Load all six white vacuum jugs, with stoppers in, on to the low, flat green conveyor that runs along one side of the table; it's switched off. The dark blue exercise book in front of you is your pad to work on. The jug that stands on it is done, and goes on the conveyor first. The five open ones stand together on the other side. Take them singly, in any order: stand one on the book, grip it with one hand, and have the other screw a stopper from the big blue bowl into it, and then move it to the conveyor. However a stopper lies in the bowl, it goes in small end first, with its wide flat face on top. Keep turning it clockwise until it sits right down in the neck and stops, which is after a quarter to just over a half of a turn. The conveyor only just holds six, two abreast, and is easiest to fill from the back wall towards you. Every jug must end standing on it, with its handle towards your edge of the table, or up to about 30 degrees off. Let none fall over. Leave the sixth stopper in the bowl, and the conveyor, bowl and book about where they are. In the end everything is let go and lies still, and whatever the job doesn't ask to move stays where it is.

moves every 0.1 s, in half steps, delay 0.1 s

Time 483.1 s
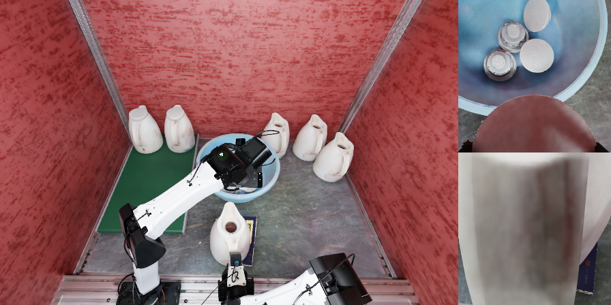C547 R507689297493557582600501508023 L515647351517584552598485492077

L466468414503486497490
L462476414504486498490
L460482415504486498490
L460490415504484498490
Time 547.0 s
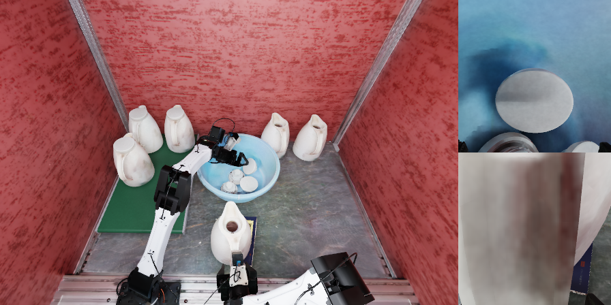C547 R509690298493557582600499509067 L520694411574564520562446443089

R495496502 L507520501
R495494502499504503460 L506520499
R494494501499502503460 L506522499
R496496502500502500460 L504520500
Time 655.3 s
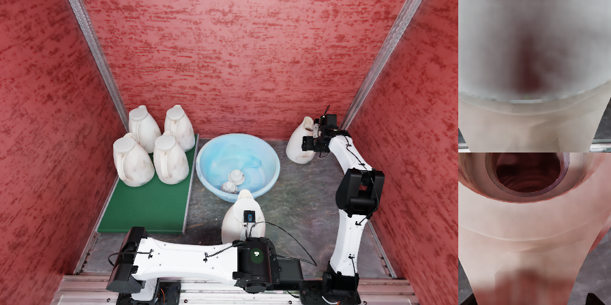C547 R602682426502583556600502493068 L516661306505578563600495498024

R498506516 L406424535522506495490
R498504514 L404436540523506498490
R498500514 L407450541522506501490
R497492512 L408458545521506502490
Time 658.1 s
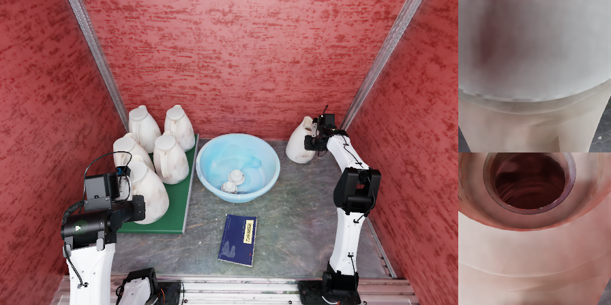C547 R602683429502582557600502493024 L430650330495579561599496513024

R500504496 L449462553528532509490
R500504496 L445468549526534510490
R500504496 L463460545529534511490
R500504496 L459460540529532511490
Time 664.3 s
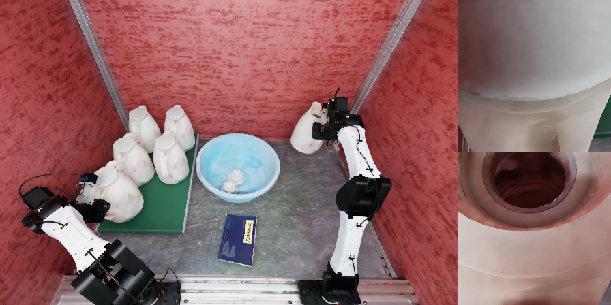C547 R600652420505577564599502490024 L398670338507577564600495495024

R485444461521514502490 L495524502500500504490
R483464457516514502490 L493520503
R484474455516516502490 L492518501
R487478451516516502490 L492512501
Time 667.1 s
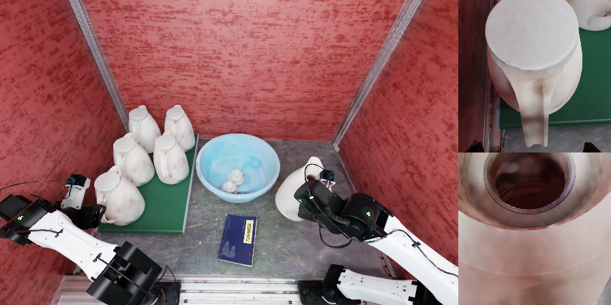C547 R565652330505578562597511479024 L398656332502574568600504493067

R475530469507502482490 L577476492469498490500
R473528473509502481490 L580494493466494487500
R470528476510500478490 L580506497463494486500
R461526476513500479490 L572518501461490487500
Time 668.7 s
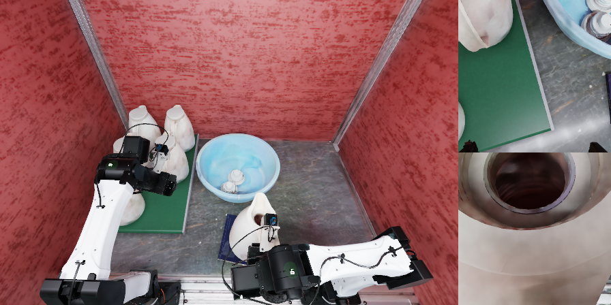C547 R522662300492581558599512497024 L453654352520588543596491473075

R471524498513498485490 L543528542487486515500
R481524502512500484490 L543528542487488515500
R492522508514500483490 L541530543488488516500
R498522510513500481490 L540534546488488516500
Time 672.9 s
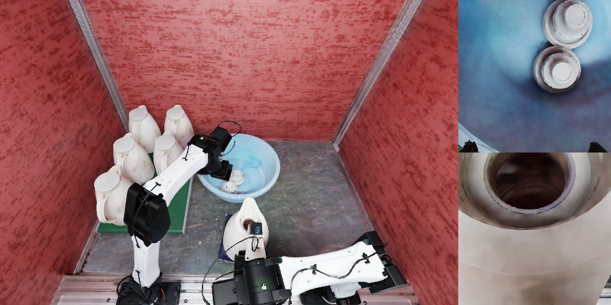C547 R518667300498578562600504498024 L494676377510595528597498474075

R494536516491504500490 L554558524495498498500
R493538514491502500490 L550562524495496498500
R491540510492500501490 L545562524495496498500
R490536507492500501490 L539554520495496498500
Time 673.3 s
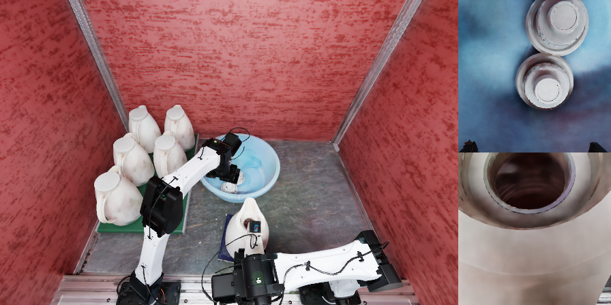C547 R519672303502579561600501496024 L502688380508597523597498474075

R490532507493500503490 L528546514496496500500
R487530506494500505490 L519536509496496500500
R489532505495500504490 L513516505
R491528504495500504490 L509506505
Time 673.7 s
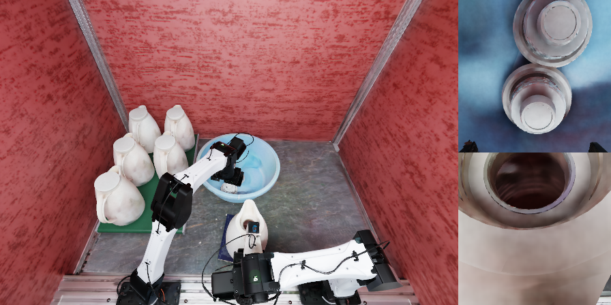C547 R519677304502580560600500496024 L505695382507598520597499475075

R490522502495500504490 L507500501
R490514502495500504490 L507498501
R489510500495500504490 L506500499
R491506500 L506500499
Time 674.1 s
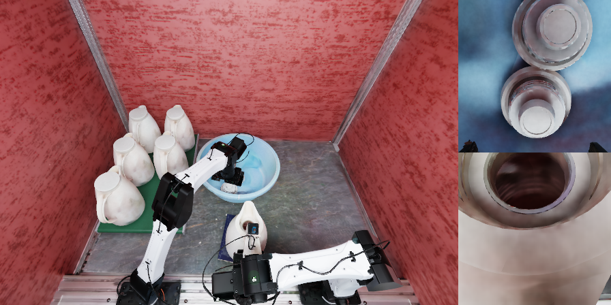C547 R519679304501580560600501496024 L505695382507598521597499475075

R495510483487502499540 L506502499
R497514464479502496540 L504502498
R496498456481502497536
R493484450482502499506
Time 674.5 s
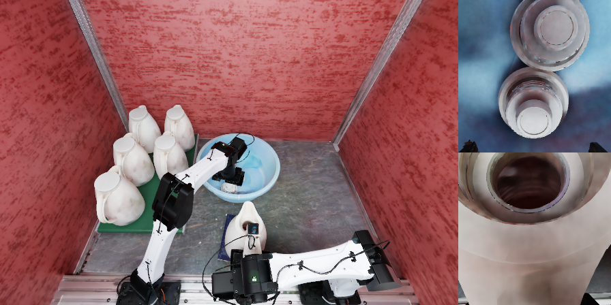C547 R519678303502581559600501496065 L505695382507598521597498476075

R495490459484502498500
R498490466487504495500
R503494472490504493500
R499490472491504495500
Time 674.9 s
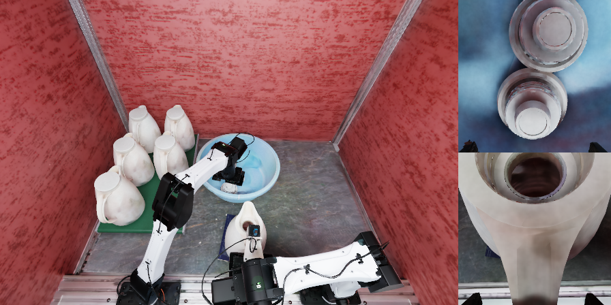C547 R518672299499581559600504496067 L506695382508597521597497476075

R498496475493502494500
R498506481492502492500
R497510484494502492500
R495510485495502494500
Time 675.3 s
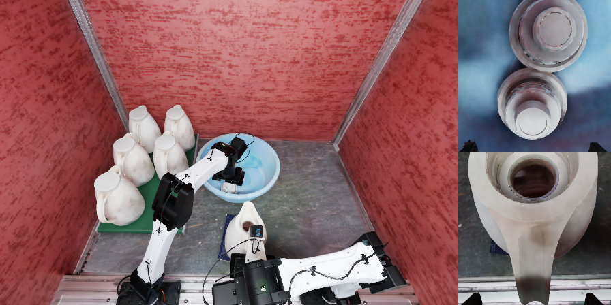C547 R519668298499581559600504496067 L506695382508597521597497476075

R491506484496502495500
R491504484496502495500
R489502485498502495500
R492508486497502493500
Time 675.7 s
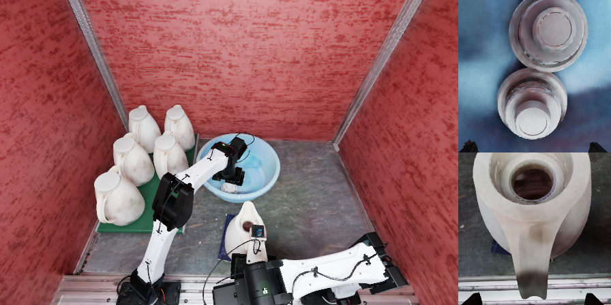C547 R519665297498580560600505496067 L506695382508597521597497476075

R492516488495502494500
R493522490494502492500
R492522488492502492500
R491522489493502494500
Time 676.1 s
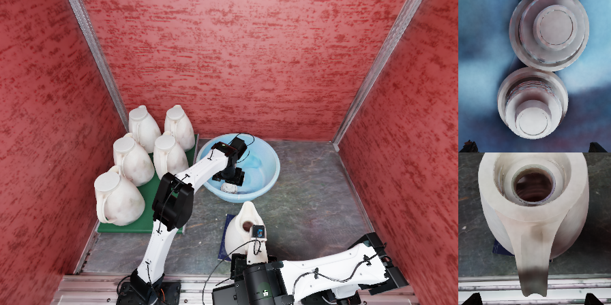C547 R519665297498579561600505496067 L505695382507598521597498476075

R491522489493502494500
R491520489493502494500
R493514490492502497500
R498508490494500501500
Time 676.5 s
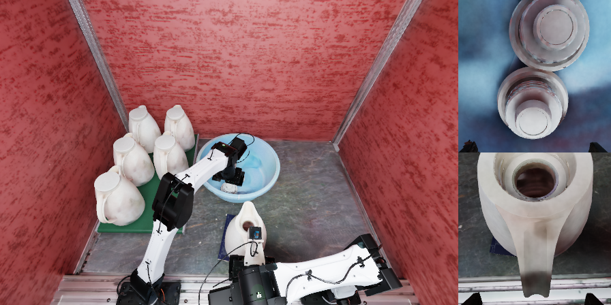C547 R518667296501579561600502496067 L505695382507598521597498476075

R501504493
R500502496
hold
hold
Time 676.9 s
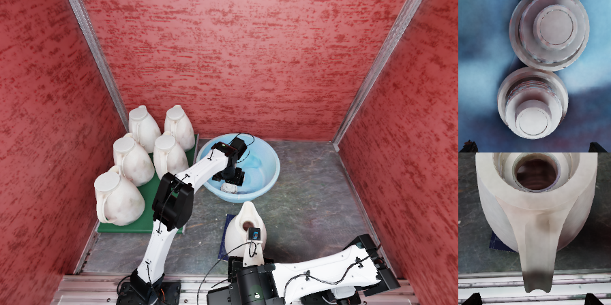C547 R518667295501581559600502496067 L505695382507598521597498476075

hold
hold
hold
hold
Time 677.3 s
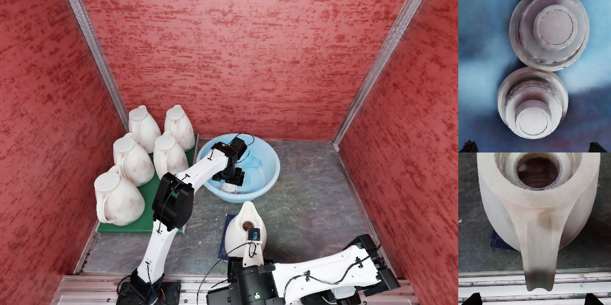C547 R517668295501581559600502496067 L505695382507598521597498476075

R503500503
hold
hold
hold
hold
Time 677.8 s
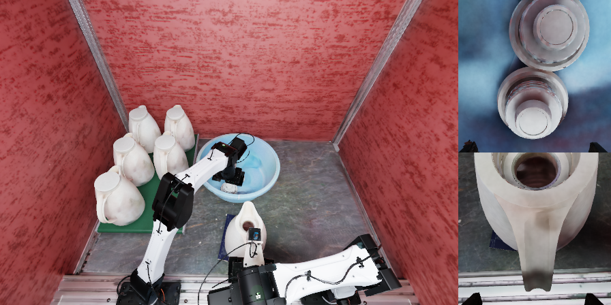C547 R518668295500581559600503496067 L505695382507598521597498476075

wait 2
R500490500501496502500 L502508499
R500482500500492504500 L504516498496502502500
R504460514501478508500 L504534500493500503500
R508442527503466512500 L505548502492500506500
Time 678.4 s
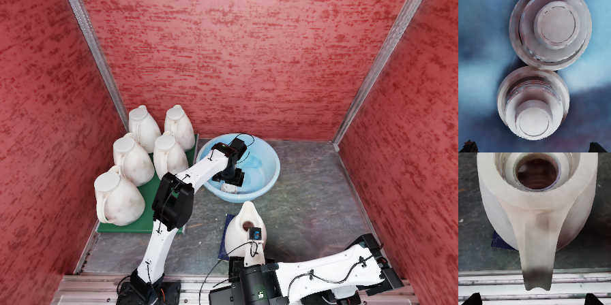C547 R518666295497581558600505499067 L505697382507598519597498476075

R513434544508456514500 L507554506492500506500
R512432561515452515500 L509548509493500503500
R510440572521450513500 L510530513496500502500
R505444575526448510500 L512518517
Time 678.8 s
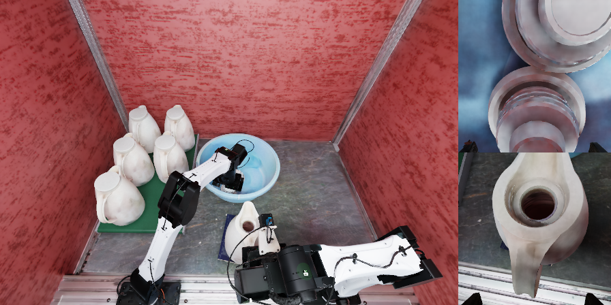C547 R524655302478579557597513520067 L505707381502599513597501476075

R490462552522460505500 L509506516
R484466553523460507500 L508502512
R481470561524456509500 L508502512502500499500
R481474576526454515523 L509502509
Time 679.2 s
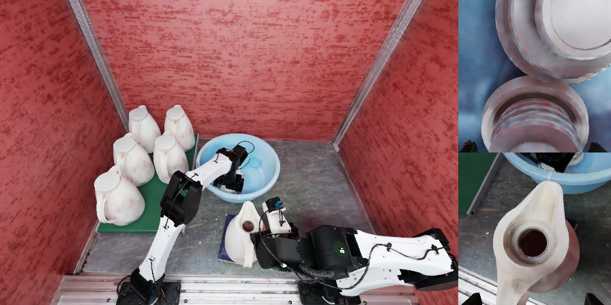C547 R528652312467573559592512537067 L505709382502599513597501476075

R472462574529446520523 L506500508
R449456568532442523512 L505498506
R435456566535440524500 L505494506
R430454564537440525500 L505494506
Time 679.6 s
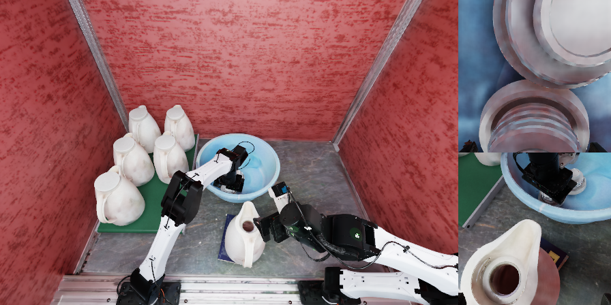C547 R531650326453565560584512553089 L506709382502599513597501476075

R431448561541440528500 L502496505
R436438559544440531500 L501500502500500500460
R440432557547440532500 L499502498498500501460
R447430554549440531500 L499502498498500501460
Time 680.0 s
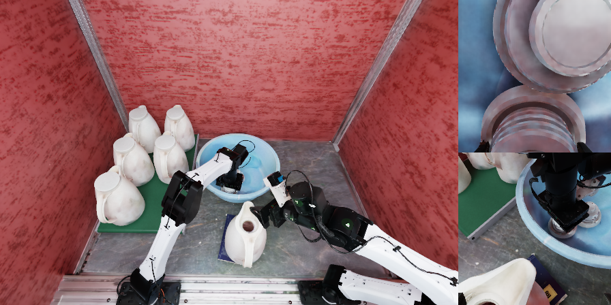C547 R529650337437554556571510570089 L506708383503599514597500476054

R452434554551440530500 L497502499498500501460
R459442551549438531500 L497502499498500501460
R465444549548438529500 L499502498498500501460
R473442543549438531500
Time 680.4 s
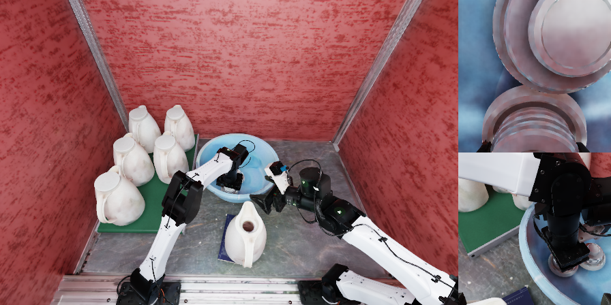C547 R527648348422539549555505583089 L506708383503599513597501476054

R477438537551438532500
R486442532551438532500 L499480498
R492444532551440530500 L498458496499500498490
R496448526547444527500 L505428498501500488490
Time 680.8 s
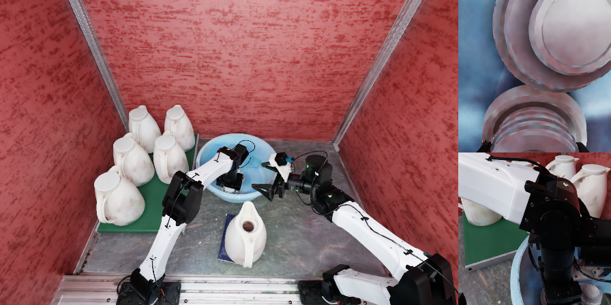C547 R528645358409522536536497593089 L506707383502599512597501476054

R497446519545448524500 L510408498505500476490
R499442512544456520500 L514402496505502472490
R499442507540462517500 L517386499511502460490
R500450504537468514500 L518374501515504450490
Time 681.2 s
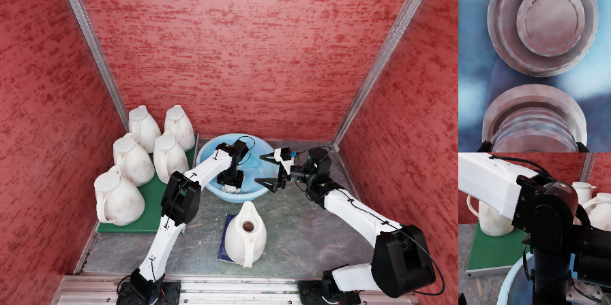C547 R529643362403510521520488597089 L508700382511599510597492476054

R498462501528476509500 L522374499518506442490
R499470498520484506500 L526380499518508437490
R499474498516488506500 L530388500520510436490
R500476500513492505500 L531392497522514436490
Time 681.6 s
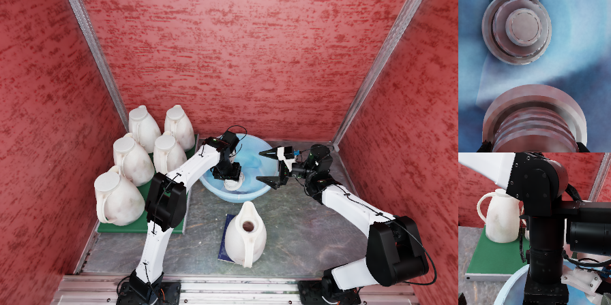C547 R528641362401506514513481597089 L509686380535593514592469476054

R499480503511494504500 L532390492524514435490
R500484504508494503500 L529384491525516432490
R500488504505496502500 L528380490526516431490
R502492504 L525380487526516430490
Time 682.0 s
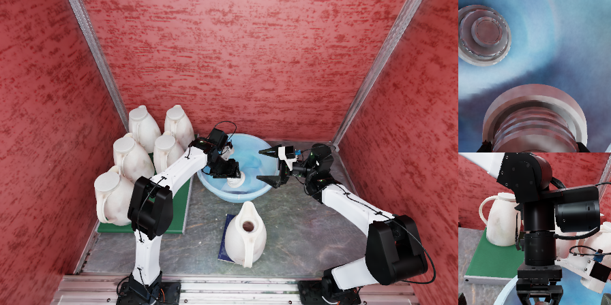C547 R528639362401504512511478597089 L510677378558580516580447472054

L523384483526514430490
L522386481525514432490
L520400487524510446490
L519402489524510450490
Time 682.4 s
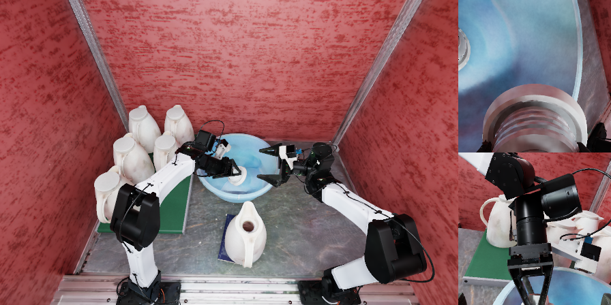C547 R528638362401503512511477597089 L511668375578561517562429467054

L515408489522510455490
L510414487521508458490
L506418489521508462490
L505424487518506468490
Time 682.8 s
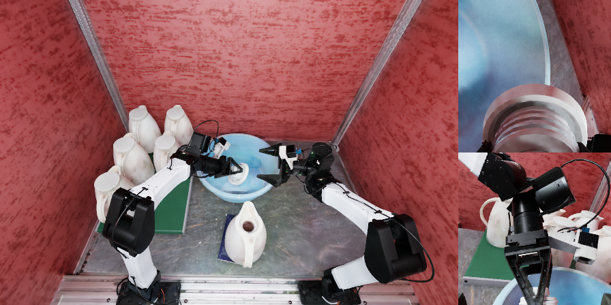C547 R528638362401503512511477597089 L513663373586548517551422464054

L503426488520506471490
L501428487518506472490
L500430485518506472490
L499432487519506474490
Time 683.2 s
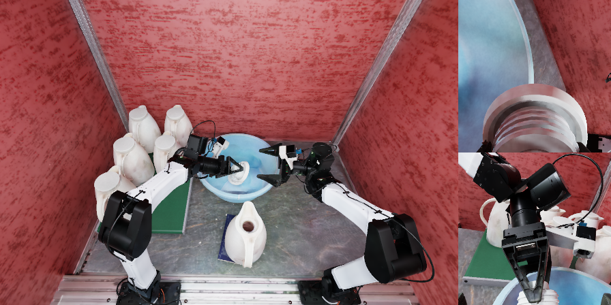C547 R528638362401503512511477597089 L513660372590540517543418463054

L499438487519506478490
L500444489519504483490
L498448490518504487490
L498452490517504488490
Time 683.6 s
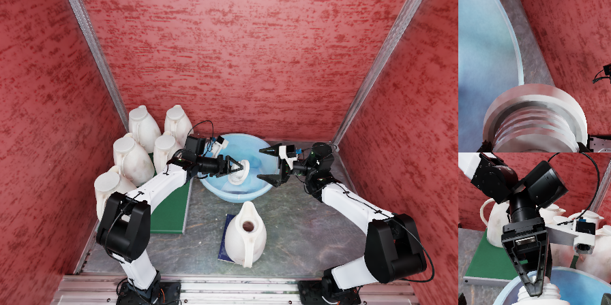C547 R528638362401503512511478597089 L514658372592535517539416462054

L498452490516504491490
L497458493514502492490
L498472496510502493490
L499490498
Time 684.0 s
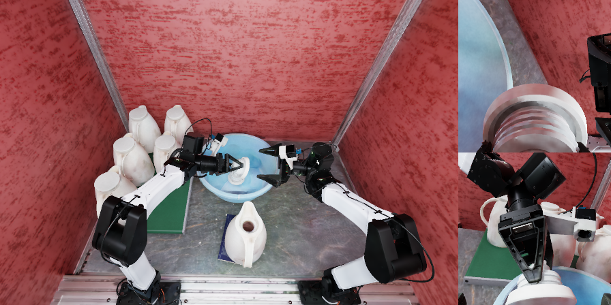C547 R528639362401503512511478597089 L513651371594530518535418455054

L501504502
L501508502
L499506503
L501506502
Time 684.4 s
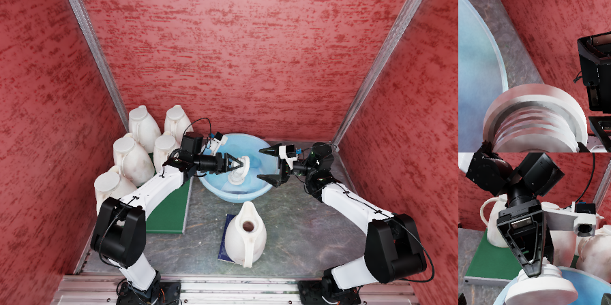C547 R528639362401503512511478597089 L513651371594529518534418454054

L501506502
L501506502
L501506502
L501506502
L501506502
L501506502
L498496496500500496490
L499488492501502488490
L497468479506506473490
L497440469511510460490
L494412461516512451490
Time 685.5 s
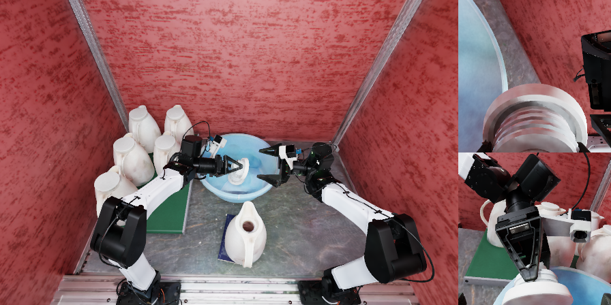C547 R528639362401503512511478597089 L513654369596523516527413458054

L495390459523514448490
L495392465524512456490
L495406469522510466490
L495428478518506477490
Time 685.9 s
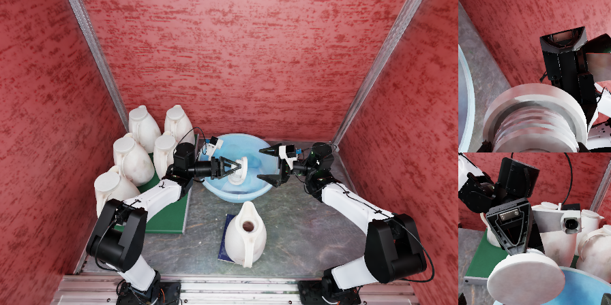C547 R528639362401503512511478597089 L513645365599502512507412453054

L493448484513502485490
L495464489511500491490
L494472492508500494490
L495476494507500497490
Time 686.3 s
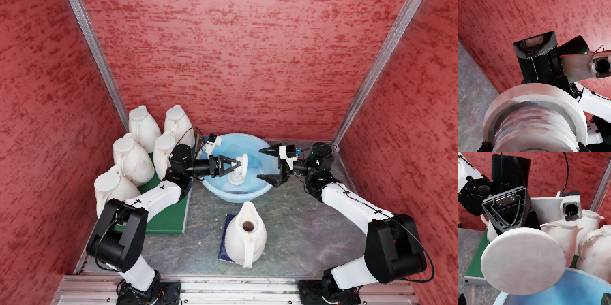C547 R528639362401503512511478597089 L513641364599496510502413450054

L496480495505498498490
L496484495505498498490
L498488496
L499496498
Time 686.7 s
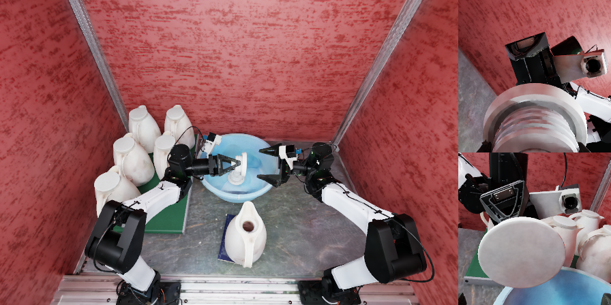C547 R528639362401503512511478597089 L512638363599494510501415448054

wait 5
R492500497500498500500
R484500494500494500500
R467500490502490499500
R458502490502486499500
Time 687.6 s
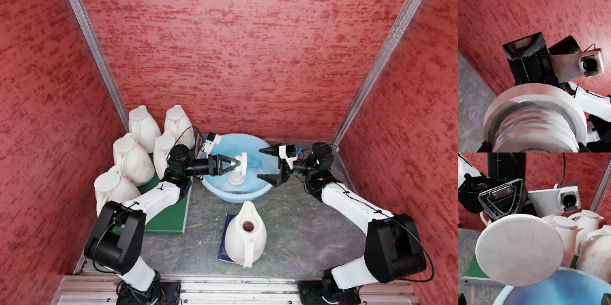C547 R528638363401503511510477597089 L512638363599494510501415448054

R460504489500488500500
R465506491500490500500
R470504496500492500500
R468500497503490501500
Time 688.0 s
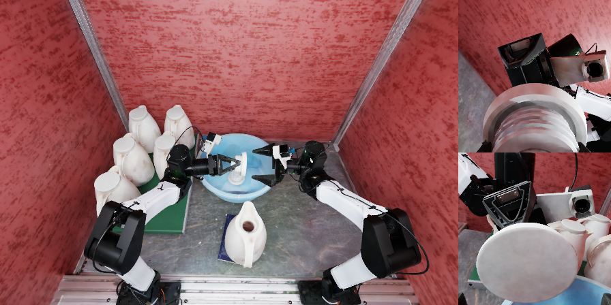C547 R522639362400504505504478597089 L512638363599494510501415448054

R472498497503492501500
R476498495503492501500
R479498496503494501500
R477498497503494501500
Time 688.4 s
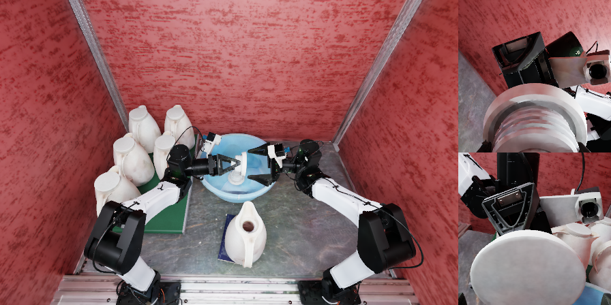C547 R519639362400503502501477597089 L512638363599494510501415448054

R481498496
R482500495
R485498496502494499500
R488500497
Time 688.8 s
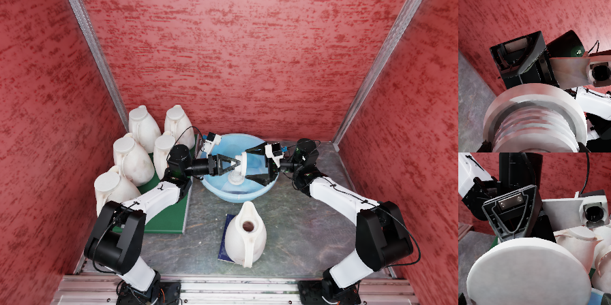C547 R517639362400503500500477597089 L512638363599494510501415448054

R490500498
R491506495
R491508495
R493508494
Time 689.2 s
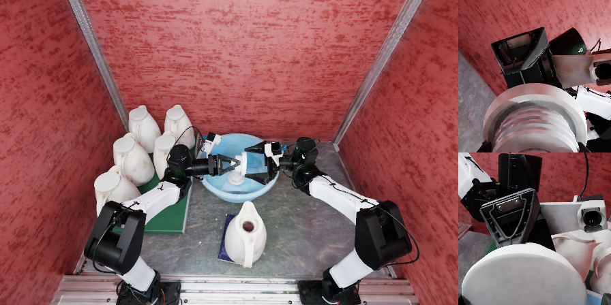C547 R517638362400503500499476597089 L512638363599494511501415448054

R493506494
R497502497
hold
hold
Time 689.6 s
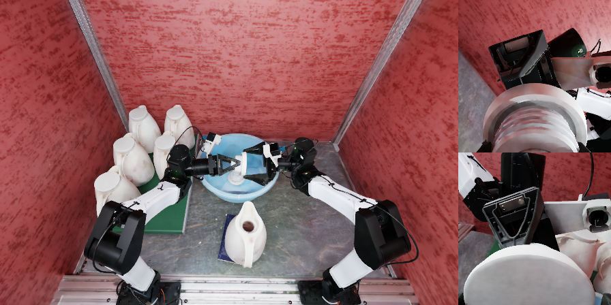C547 R516639362400504499498477597089 L512638363599494511501415448054

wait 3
R499500498
R498502495
R498502495
R498502496
hold
hold
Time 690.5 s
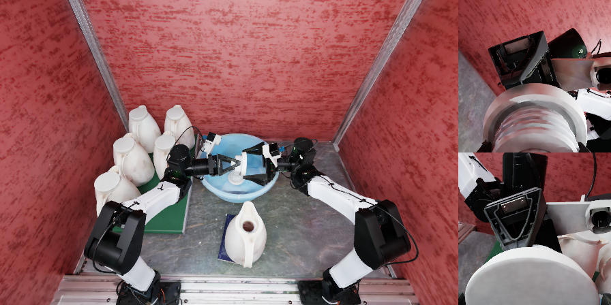C547 R515639361400504498497477597089 L512638363599494511501415448054

hold
R502502499500500500460
R502502499500500500460
R501502497500500500460
R500502500500502500460
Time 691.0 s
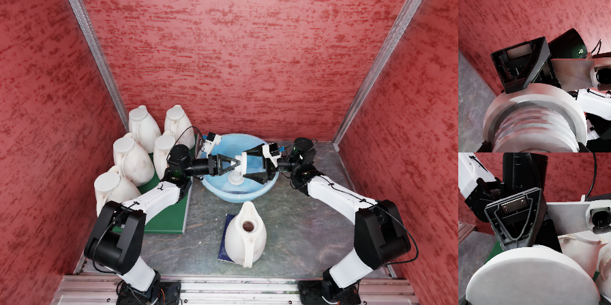C547 R515639361400504498497477597077 L512638363599494511501415448054

R502502499500502500460
L500500500500500500522
L500500500500500500522
L500498500500500500520
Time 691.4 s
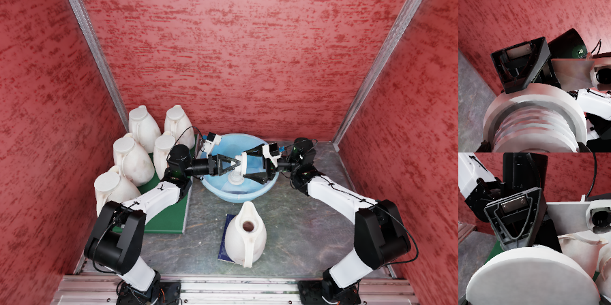C547 R516639361400504498497477597077 L512638363599495511501415448074

hold
R500494500
R500494500
R500494500
R519496498 L478500499
R539496498504500500490 L456500495
R529498483517498490490 L438494475503494501500
